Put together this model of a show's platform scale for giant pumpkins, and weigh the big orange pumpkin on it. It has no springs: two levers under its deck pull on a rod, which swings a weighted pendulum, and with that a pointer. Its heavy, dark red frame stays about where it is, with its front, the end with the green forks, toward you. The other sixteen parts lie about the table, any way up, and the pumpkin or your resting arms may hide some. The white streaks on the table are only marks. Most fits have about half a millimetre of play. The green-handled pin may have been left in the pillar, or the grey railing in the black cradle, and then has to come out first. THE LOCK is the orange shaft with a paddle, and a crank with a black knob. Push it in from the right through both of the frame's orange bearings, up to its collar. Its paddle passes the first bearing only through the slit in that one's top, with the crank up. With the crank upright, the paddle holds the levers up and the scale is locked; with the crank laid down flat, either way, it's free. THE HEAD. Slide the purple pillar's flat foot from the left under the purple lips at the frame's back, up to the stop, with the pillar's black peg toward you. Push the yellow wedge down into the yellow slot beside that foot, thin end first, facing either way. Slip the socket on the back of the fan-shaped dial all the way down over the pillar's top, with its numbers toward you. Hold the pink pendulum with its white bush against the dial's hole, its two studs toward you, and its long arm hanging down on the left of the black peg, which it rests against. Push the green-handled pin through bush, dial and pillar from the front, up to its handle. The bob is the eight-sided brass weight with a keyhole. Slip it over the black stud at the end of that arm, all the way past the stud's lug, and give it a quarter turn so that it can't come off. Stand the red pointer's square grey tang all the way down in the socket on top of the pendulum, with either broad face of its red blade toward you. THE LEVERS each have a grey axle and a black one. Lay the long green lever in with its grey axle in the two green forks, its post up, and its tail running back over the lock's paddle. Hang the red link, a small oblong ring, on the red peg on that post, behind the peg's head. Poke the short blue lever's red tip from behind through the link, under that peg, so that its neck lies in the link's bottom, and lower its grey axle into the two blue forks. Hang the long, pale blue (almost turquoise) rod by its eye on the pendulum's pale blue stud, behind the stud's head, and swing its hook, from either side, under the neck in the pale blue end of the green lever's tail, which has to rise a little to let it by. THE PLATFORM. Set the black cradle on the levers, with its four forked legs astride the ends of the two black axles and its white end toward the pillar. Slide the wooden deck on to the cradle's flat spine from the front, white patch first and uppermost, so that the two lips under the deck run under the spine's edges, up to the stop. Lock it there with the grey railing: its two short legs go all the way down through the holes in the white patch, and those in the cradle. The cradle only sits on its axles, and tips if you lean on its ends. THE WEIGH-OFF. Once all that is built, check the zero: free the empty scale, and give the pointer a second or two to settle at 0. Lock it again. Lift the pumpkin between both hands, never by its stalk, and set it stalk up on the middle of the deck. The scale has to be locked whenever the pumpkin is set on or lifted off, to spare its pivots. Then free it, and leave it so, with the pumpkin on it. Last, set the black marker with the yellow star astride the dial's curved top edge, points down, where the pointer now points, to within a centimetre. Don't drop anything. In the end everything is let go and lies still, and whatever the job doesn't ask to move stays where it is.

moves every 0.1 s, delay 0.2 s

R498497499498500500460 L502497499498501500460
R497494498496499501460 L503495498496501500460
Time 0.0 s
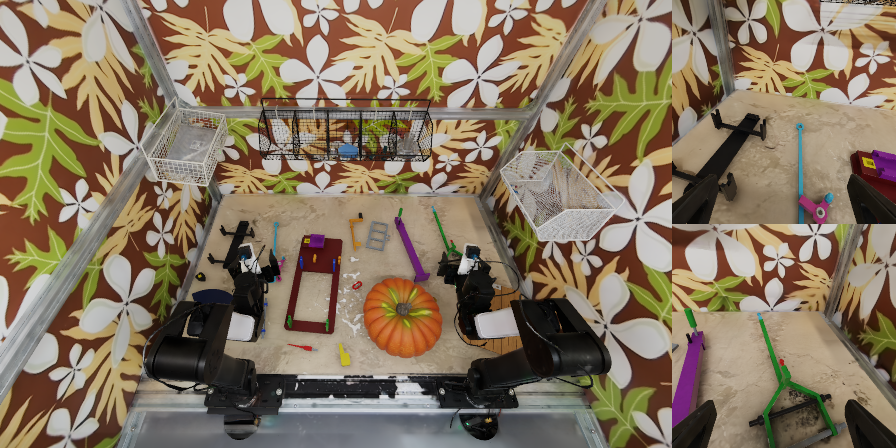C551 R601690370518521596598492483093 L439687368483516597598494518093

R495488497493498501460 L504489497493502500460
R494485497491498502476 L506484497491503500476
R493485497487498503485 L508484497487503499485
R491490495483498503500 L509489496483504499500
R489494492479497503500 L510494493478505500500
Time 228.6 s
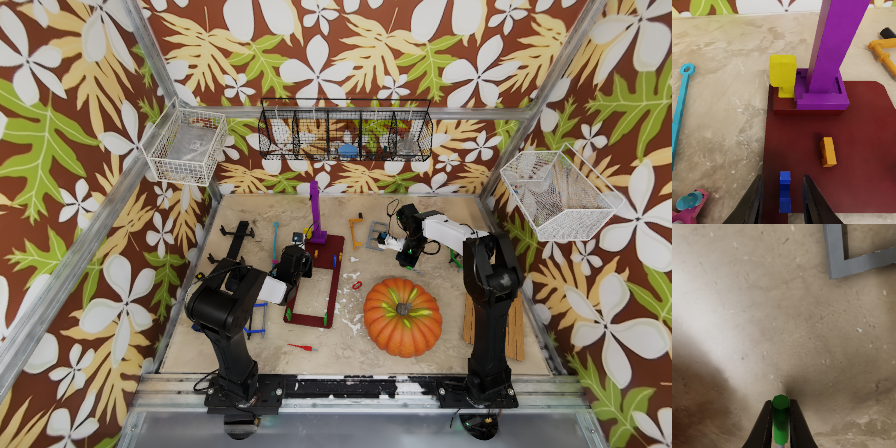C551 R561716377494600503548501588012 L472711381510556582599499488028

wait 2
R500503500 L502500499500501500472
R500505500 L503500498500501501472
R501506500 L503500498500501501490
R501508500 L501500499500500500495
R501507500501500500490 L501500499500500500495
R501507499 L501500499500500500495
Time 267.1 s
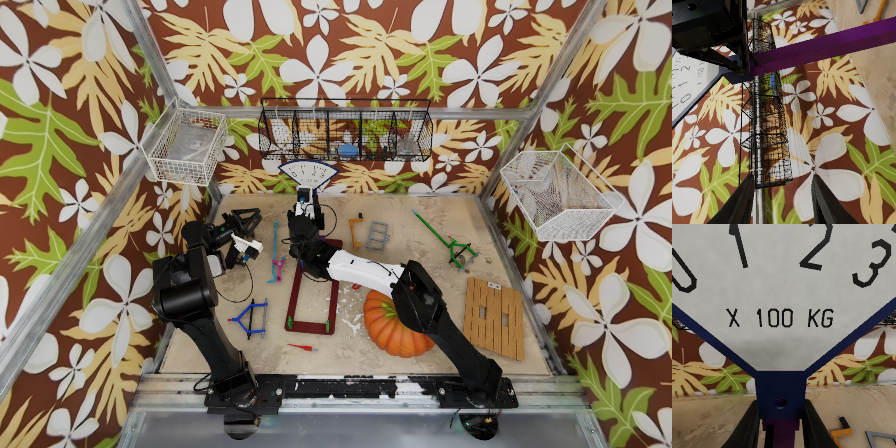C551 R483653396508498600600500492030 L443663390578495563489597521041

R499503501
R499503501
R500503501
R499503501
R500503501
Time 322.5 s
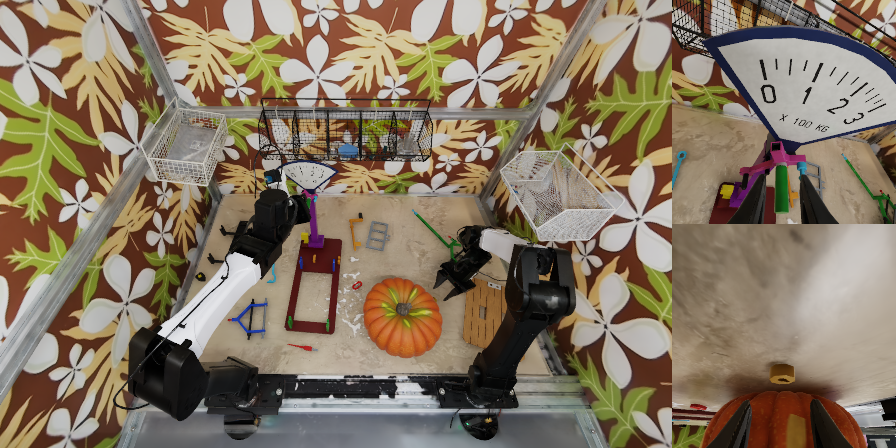C551 R585711345460589477551500414042 L478640384522530593591460491024

R496497498499501504500
R498498498
R499499499
hold
hold
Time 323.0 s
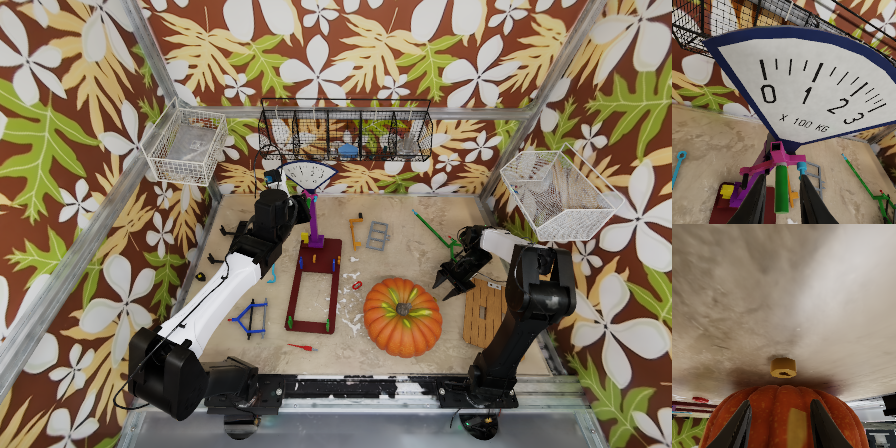C551 R584710345456587477550502413042 L478640384522530593591460491024

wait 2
R496505497499496499500
R492510495499493500500
R491514494499493500500
R491516493500494499500
R494514495500496499500
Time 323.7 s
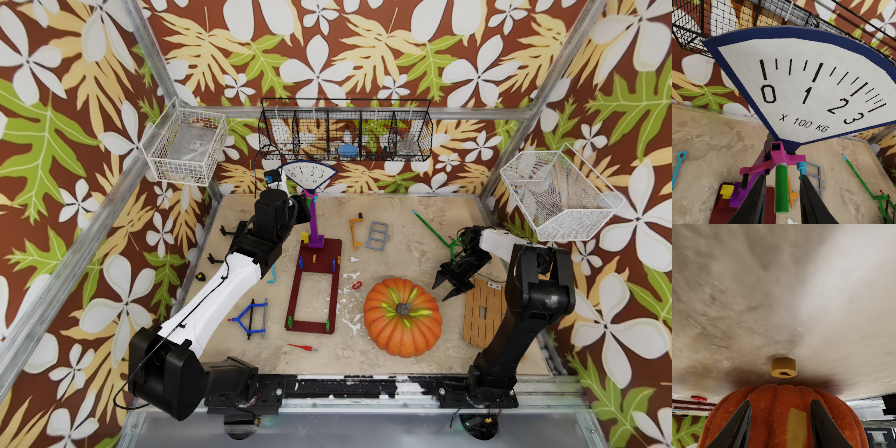C551 R582711344456586474553501415042 L478640384522530593591460491024

R495513498501497499500
R496513500
R496514498
R496513498
R496513498
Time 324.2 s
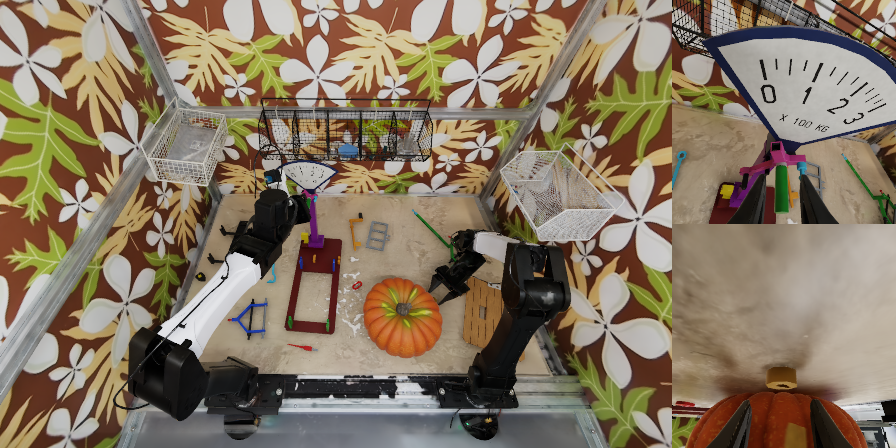C551 R581715342457586472555501417042 L478640384522530593591460491024

R495513499
R496511499
R497509500
R498506500
R498506499
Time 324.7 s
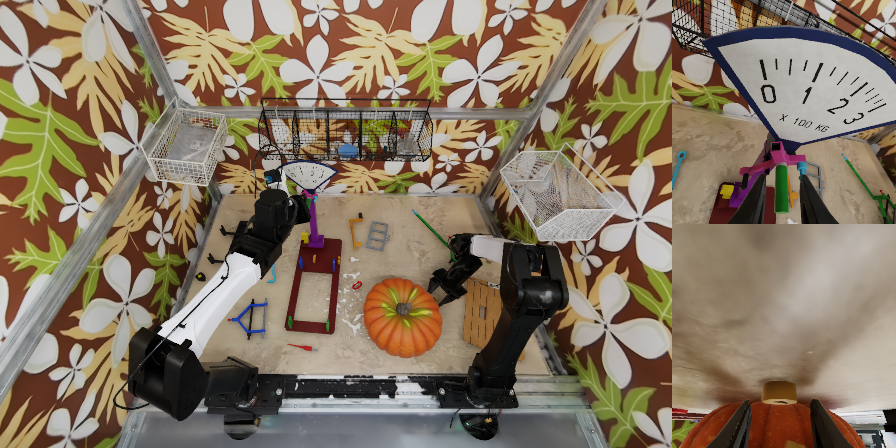C551 R580717342457586472556501417042 L478640384522530593591460491024

R498505499
R498505499
R498504500
R499503500
hold
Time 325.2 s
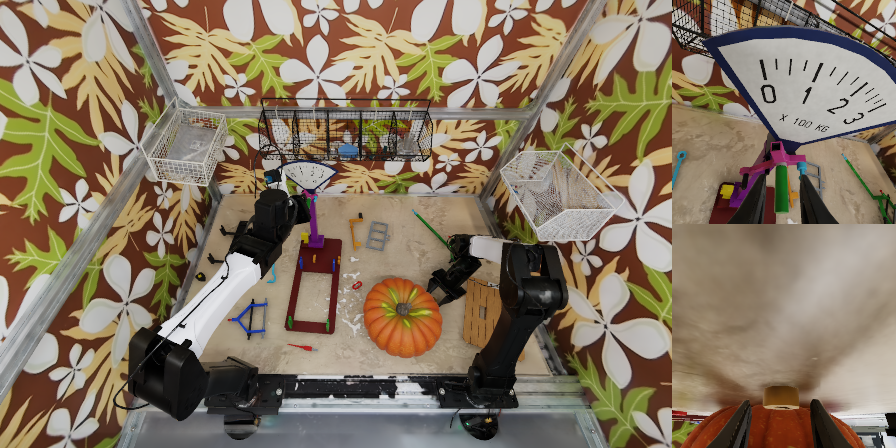C551 R579718342457586473556502417042 L478640384522530593591460491024

hold
hold
R501500499500500500460
R501500499500500500460
R500500499500500500478
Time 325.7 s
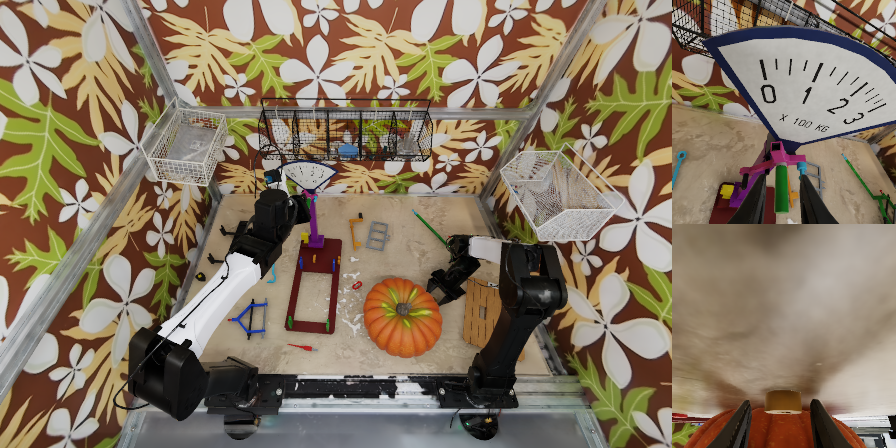C551 R579718342458586473556502417023 L478640384522530593591460491024

R500500499500500500478
R501500499500500500478
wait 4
R500492499 L497503492502504499514
R500483499 L495506485503508498514
R499479501501499500490 L494509473505513498508
R499476505503498500490 L495508468508517498500
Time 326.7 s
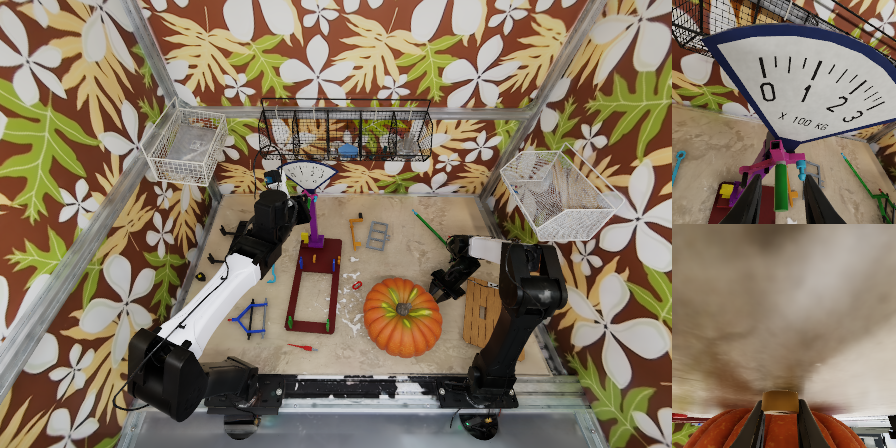C551 R579718342457586473556501417023 L478642382525530592591460488038

R498477512507496501490 L499507463510521497500
R497479518511493501490 L502507461511524497500
R495482520513491502490 L503507459511526497500
R494483522514490502490 L505507457512527497500
R493483526516489502490 L506508456512528497500
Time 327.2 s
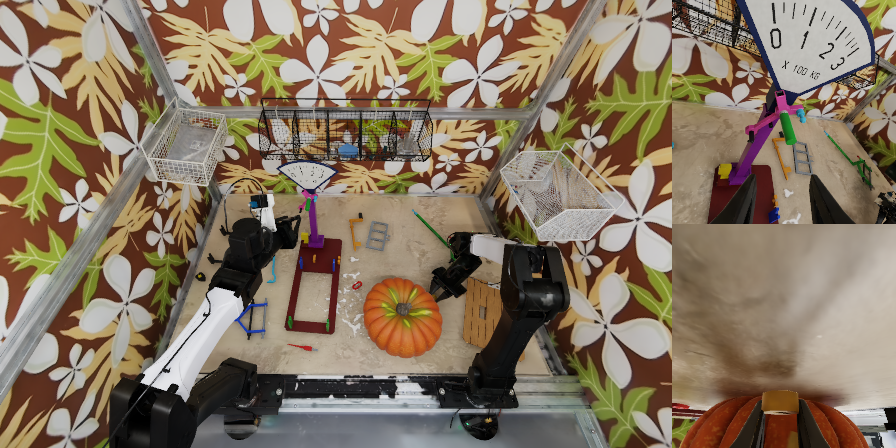C551 R578715343458587474559504419023 L473647367544522587584457468038

R493482529519488502490 L507508454512529497500
R491481533521487503490 L507508454512529498500
R491480535522486503490 L507508453512530498500
R489479539524484503490 L508507456511528498500
R488478540526483504490 L508507460510526498500
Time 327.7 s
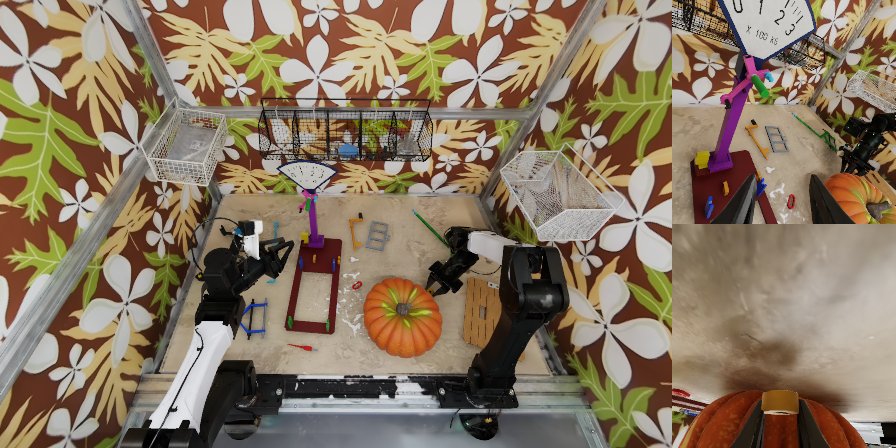C551 R576713348459589480568516428023 L471652352568509573569458441038

R486476541527482504490 L512504469508521499500
R485474543528481504490 L514502478506516499500
R483471545529480504490 L517499491504511499500
R482470545530480504490 L519500501502506499500
R481469543530480504490 L514502504500503499500
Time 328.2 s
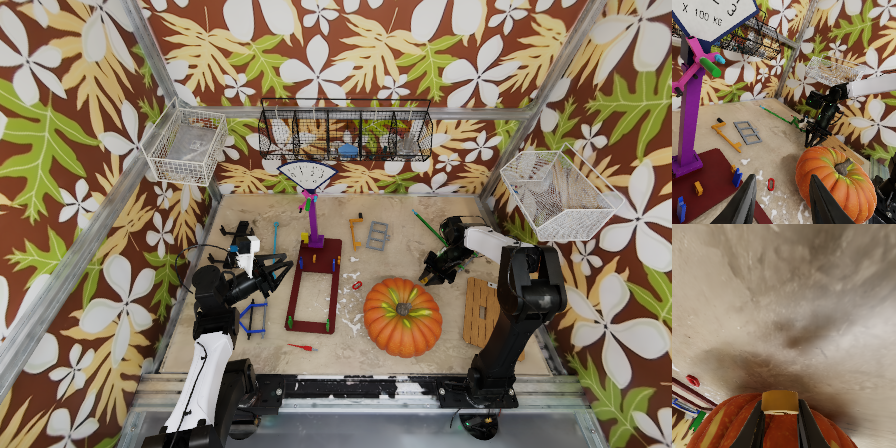C551 R572710358459591492580532449023 L474654342582501557553464423038

R480468542530480504490 L505503506
R479466543531479504490 L498502506499497499500
R478464543531479504490 L497501505
R476462542531479504490 L498502504
R475460541531479504490 L498503504
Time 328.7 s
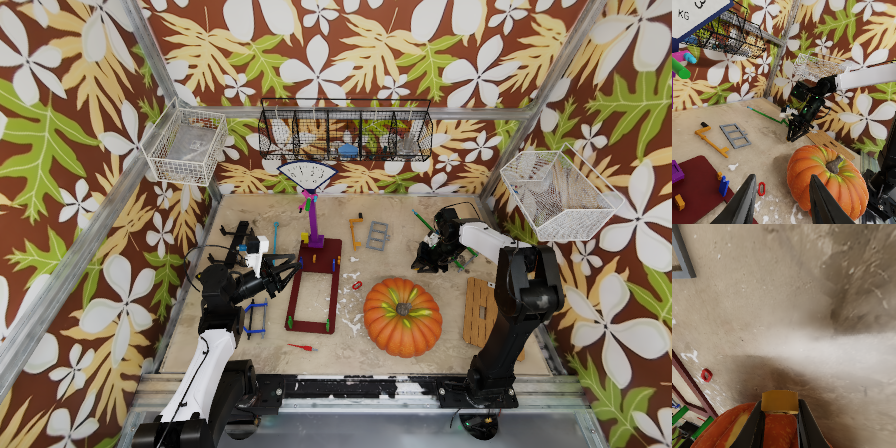C551 R567707368457590504588542477022 L478654342585500553549465420038

R474459540532479505490 L498504503
R474457540532479505490 L499504502
R473456538532479505490 L499503501
R472454538532478504490 L500502500
R477459532527483504490
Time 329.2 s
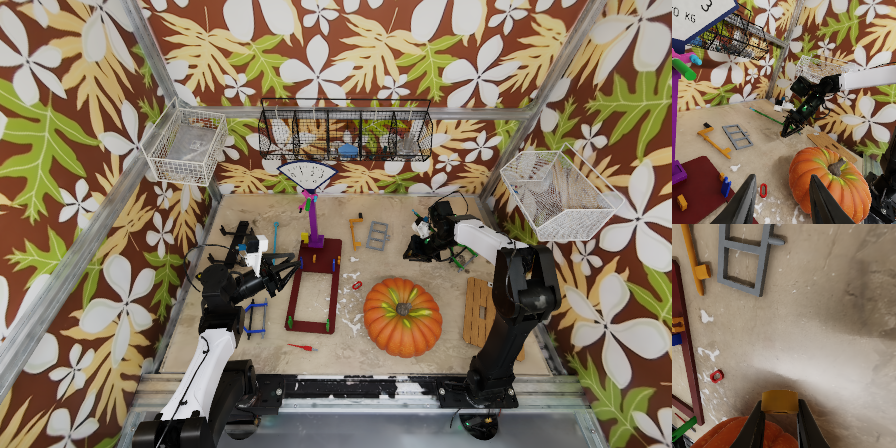C551 R561703375454588514589546504022 L477654343584500554551464421038

R478459529526485504490
R479461527524486504490
R478460526524486504490
R481461524521488505490
R482462523520490505490
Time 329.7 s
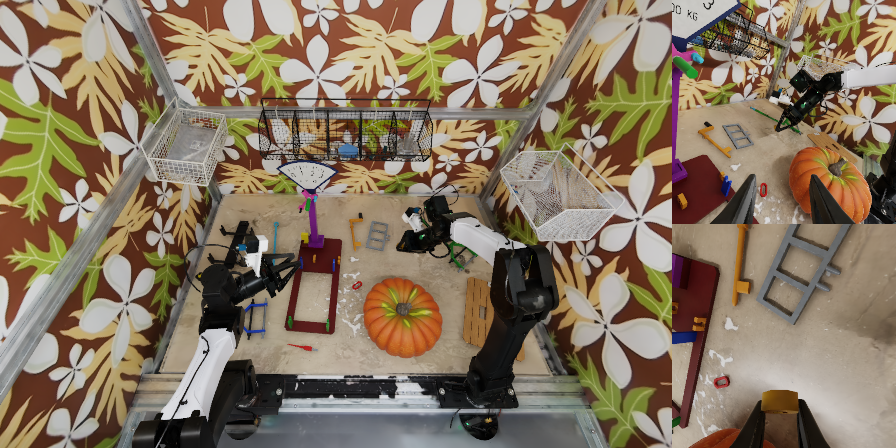C551 R555699381450584522585543530022 L477654343584500554551464422038

R484463522519491505490
R483463521519491504490
R482462521519490504490
R482461521519490505490
R482461521519491505490
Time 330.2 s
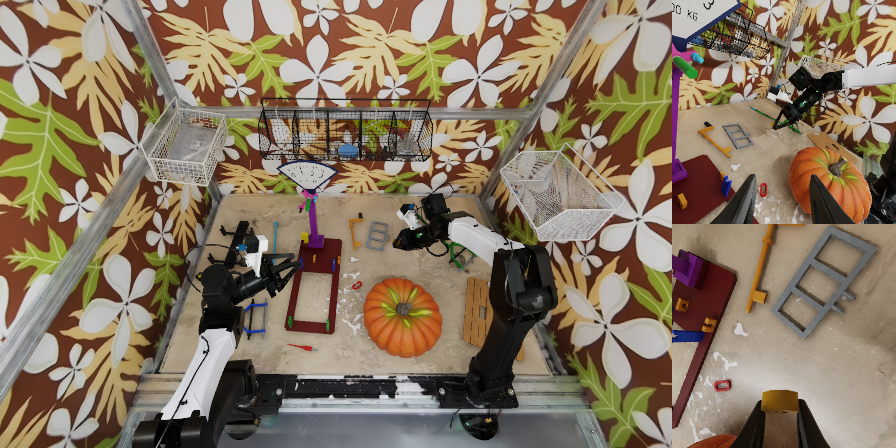C551 R552697383448582525582540541022 L477654343584500554551464422038

R485464520517493505490
R487466518515494505490
R488467517514495505490
R489467517513496505490
R490467516513496505490
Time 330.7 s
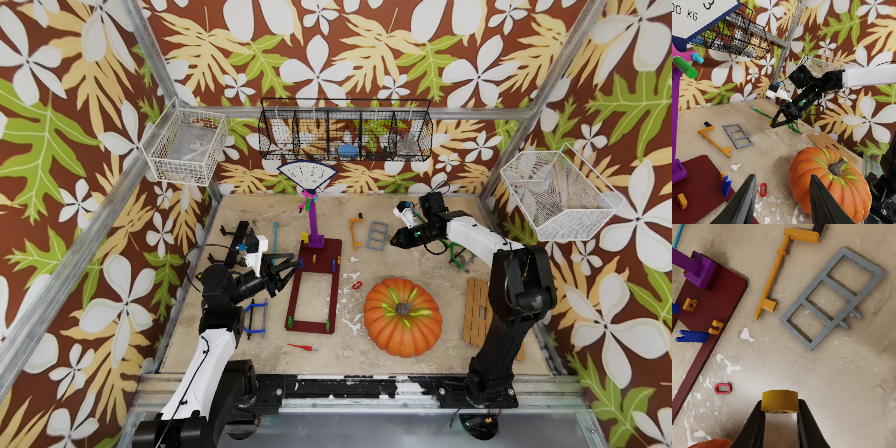C551 R550695384446580526580538547022 L477654343584500554551464422038

R490468516513497505490
R491471514511497504490
R493479509508498503490
R496488504504499502490
R499497500
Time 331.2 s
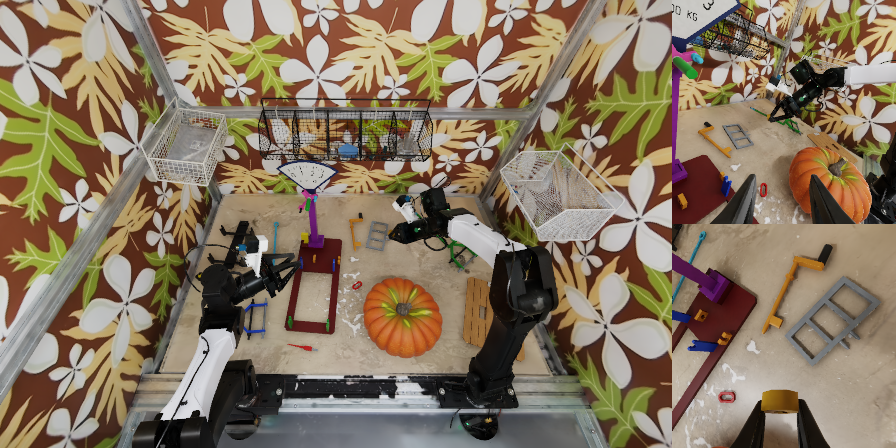C551 R548688388443575533577535553022 L477654343584500554551464422038

R501502499
R502504498
R501503499
R501503499
R501503499
R501503499
R501503499
R501503498
R501503499
R494498501505495499490
R486492504511490499490
R479486507517485499490
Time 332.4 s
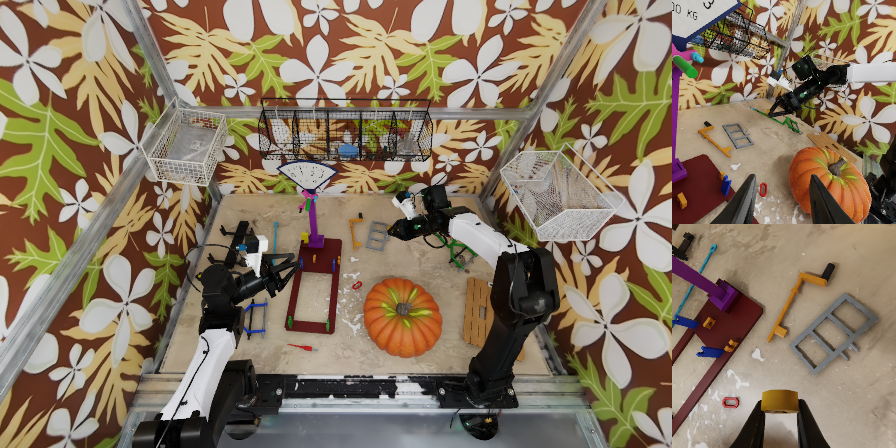C551 R547686389442574534576535555023 L477655343584500554551464422038

R474481509521482499490
R472478510523481500490
R472476511524481500490
R471474510525481501490
R471474509525481501490
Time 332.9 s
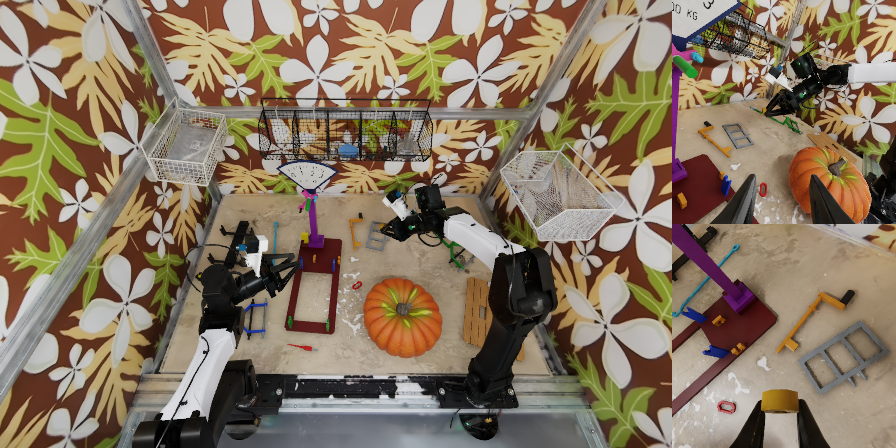C551 R539682390436569535564522573023 L477655343584500554551464422038

R470475507525481501490
R470474506526481501490
R469475503526481501490
R469475502526481501490
R469475500526481502490
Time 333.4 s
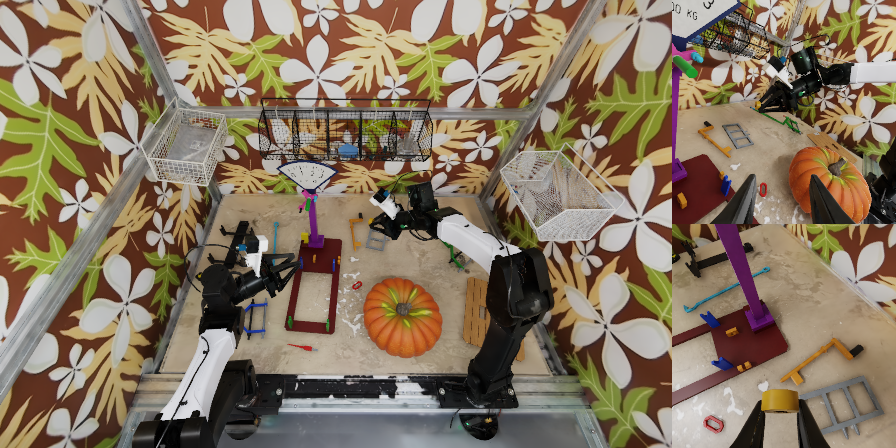C551 R529676390428560536546501589023 L477655343584500554551464422038

R470475498526481502490
R470475496526481502490
R470476494525481502490
R469477491525481503490
R469477490525481503490
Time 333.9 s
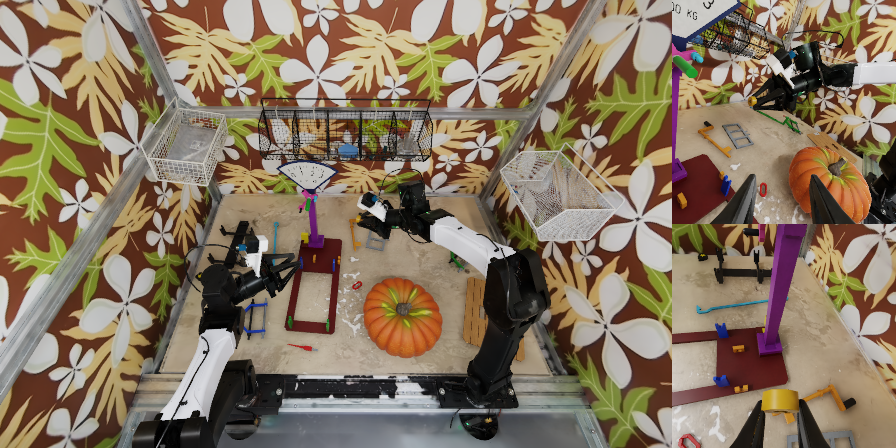C551 R518670388420550533524477594023 L477655343584500554551464422038

R469478488526481503490
R470480486525482503490
R471481483525482504490
R472483481525482504490
R473485478524482505490
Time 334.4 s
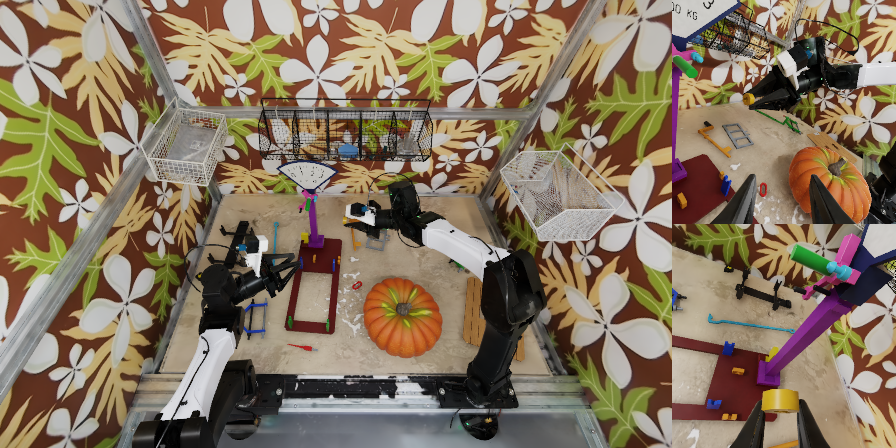C551 R506663382412540526504453588023 L477655343584500554551464422038

R474488475524482504490
R474489472523482505490
R475489471524482505490
R476489469523482506490
R478489468523482506490
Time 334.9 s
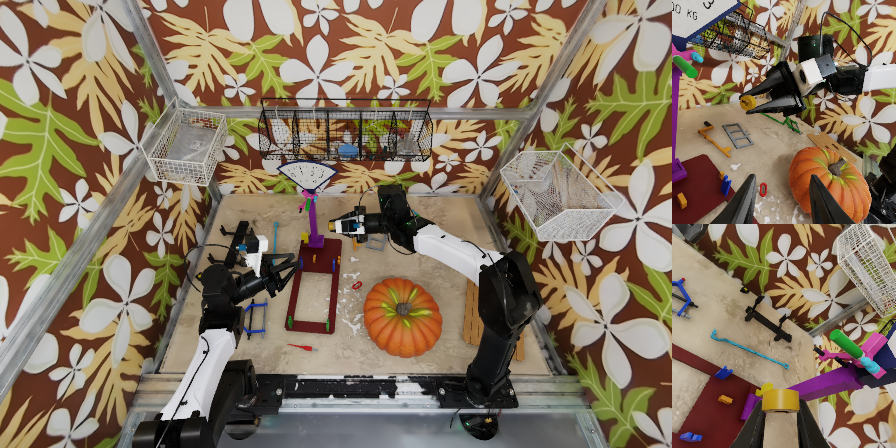C551 R496659372406531514488431572023 L477655343584500554551464422038

R479489466523482507490
R481490466522483507490
R487492474517487506490
R490492477515489505490
R493493481513491505490
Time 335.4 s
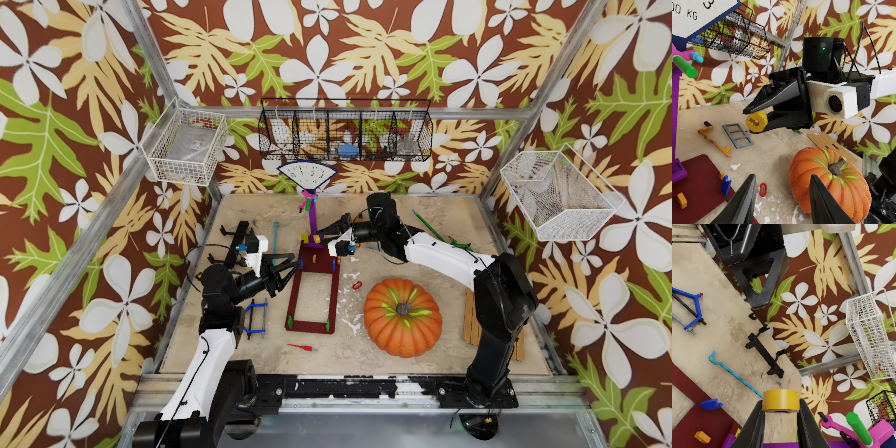C551 R487657360403523499479416550023 L477655343584500554551464422038

R493494481512492505490
R494495482510493504490
R496495486509494504490
R497495488508495503490
R498496489507496503490
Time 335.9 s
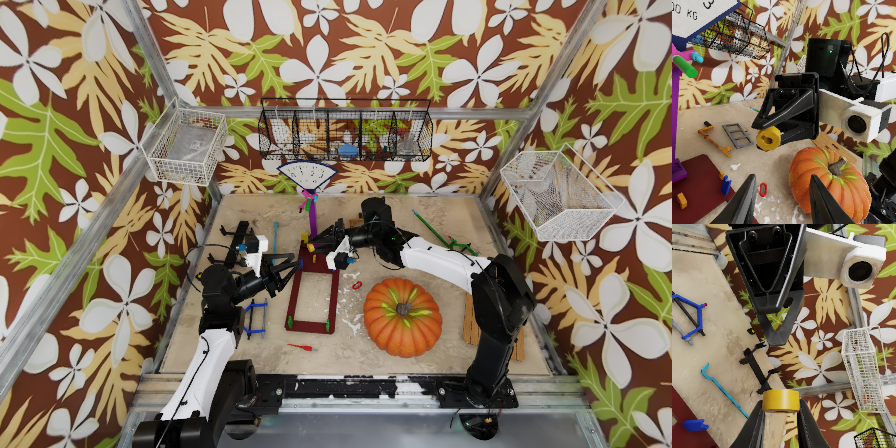C551 R483655354402520492478410538023 L477655343584500554551464422038

R498497488506496503490
R497497487506496503490
R498497489505496503490
R499497492504498502490
R500497495503499502490
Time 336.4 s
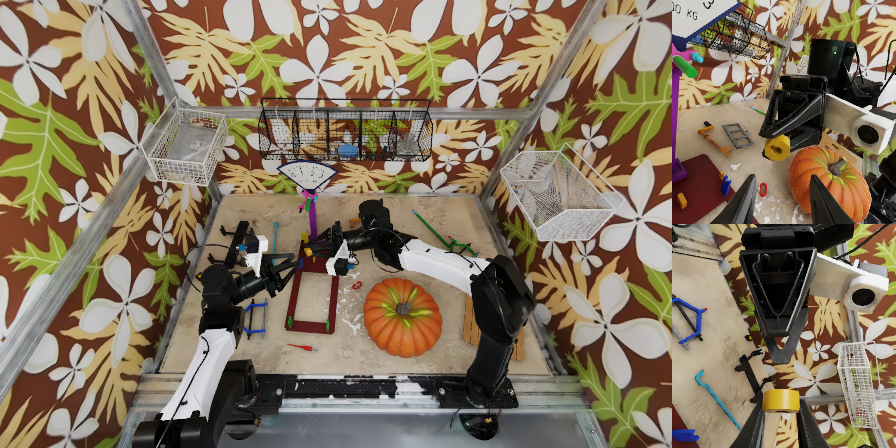C551 R482655351402518488479408532023 L477655343584500554551464422038

R501498497
R501498497
R501499497
R501499498
R500498499
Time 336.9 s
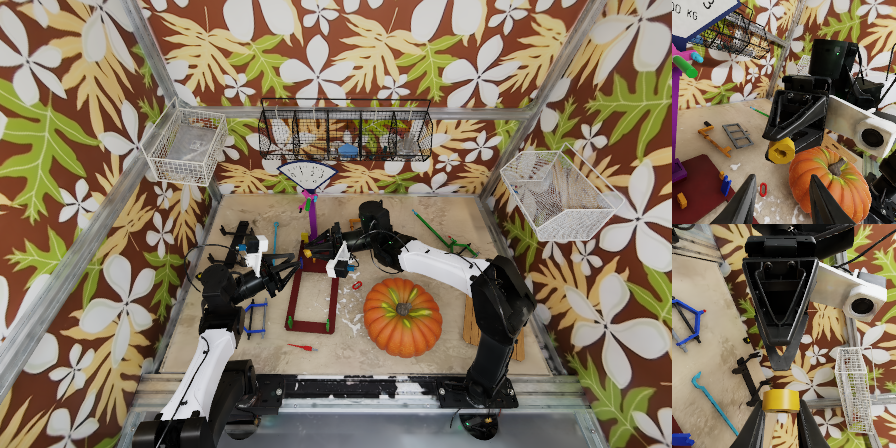C551 R482655350402518487479407530023 L477655343584500554551464422038

hold
hold
hold
hold
L503499502500499501500
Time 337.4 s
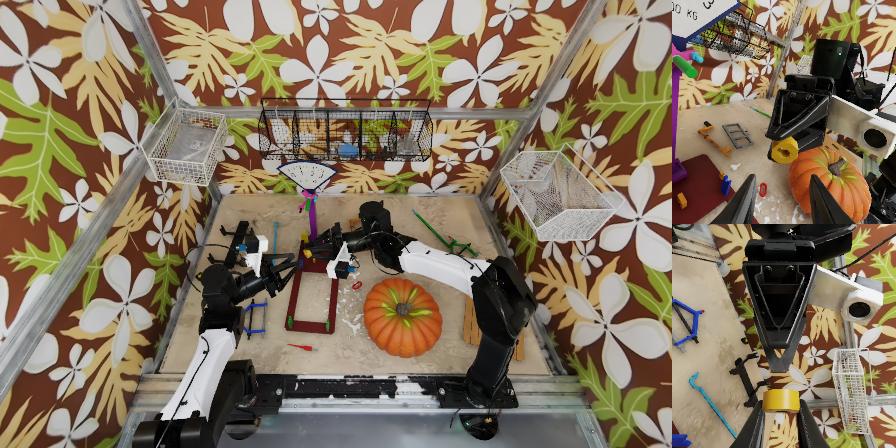C551 R482654350402517487480406529023 L477655343584500554551464422038

L507499503500497502500
L509498505501497503500
L507497508502496503500
L504495512502496502500
L504493513502496501500
L503492512503497501500
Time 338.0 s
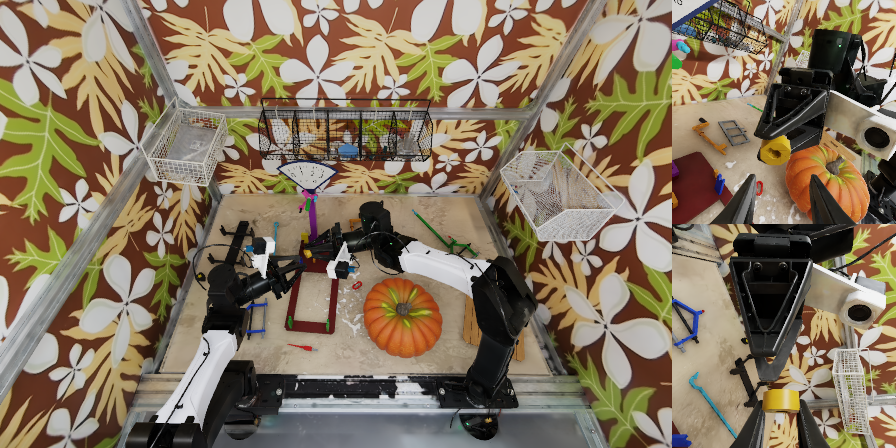C551 R482654350402517487480406529023 L481656342584503554551463422038

L504491511504497501500
L504489511505497501500
L504487510506498501500
L501485509507498501500
L499485507507498501500
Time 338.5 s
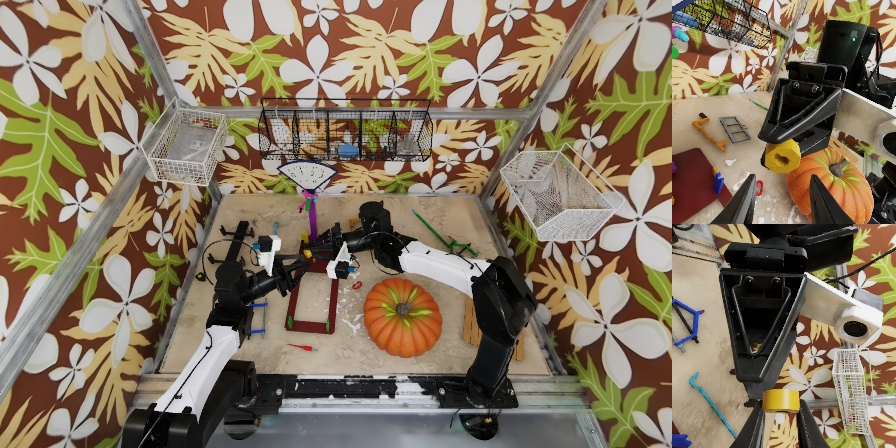C551 R482654350402517487480406529023 L484658344584505555552460424038

L499485506507498501500
L499485505507498501500
L499485505506499500500
L500488504505499500500
L500493503503499500500
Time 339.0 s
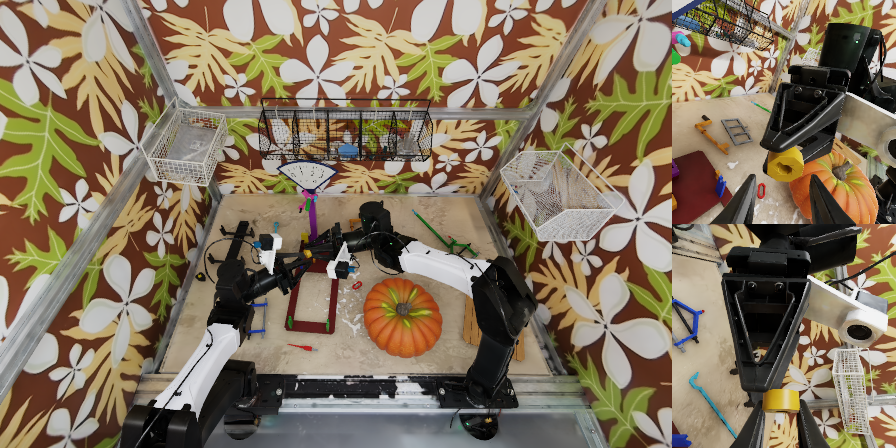C551 R482654350402517487480406529023 L484656346583504556553463424038

L500498501
hold
hold
hold
L500500500500501500461
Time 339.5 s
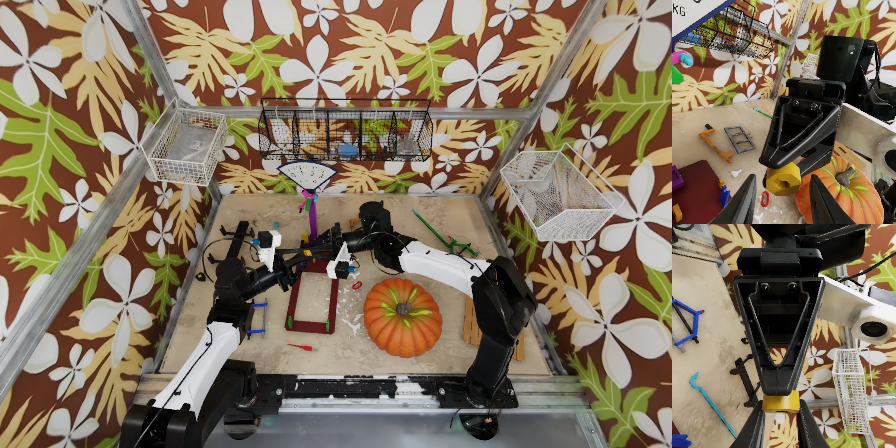C551 R482654350402517487480406529023 L484654346582502557554465423038

L500500500500501500461
L500500500500501500478
L500500500500500500478
L500500500500500500478
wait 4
R500500500500500500514
R500500500500500500513
R500500500500500500512
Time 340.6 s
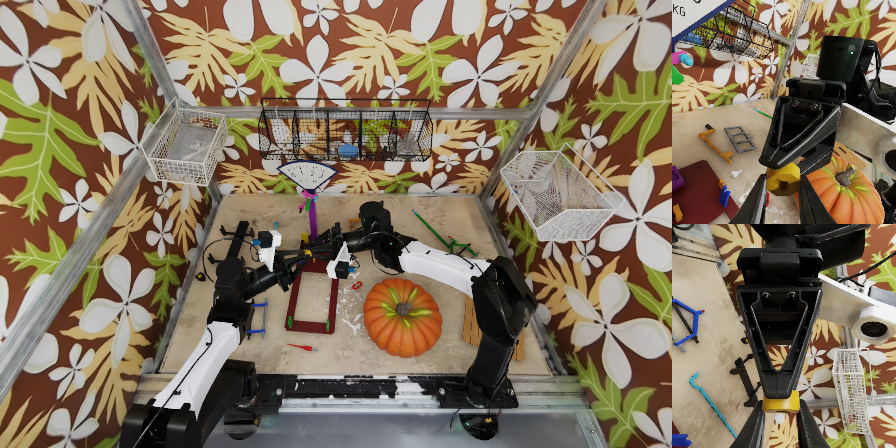C551 R482654350402517488480406529023 L484654347582502557554465423023

hold
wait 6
R513499503 L499500503498498496490
R525497505 L498501507496496492490
R531497508 L496503512492493486490
R532498512 L495506515489491482490
